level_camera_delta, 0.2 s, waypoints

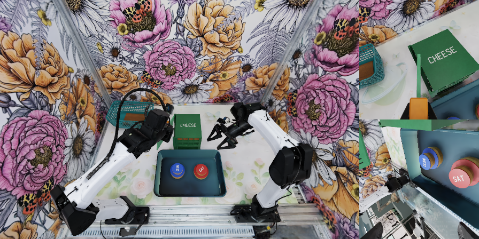R 156 650 393, -75 62 -22, 65 75 -11, 82. L -68 574 440, 24 61 75, 90 16 -41, 16. Camera 886, -1 77 64, 100 2 0

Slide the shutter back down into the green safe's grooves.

R500500500500500500501 L500491539496482493484
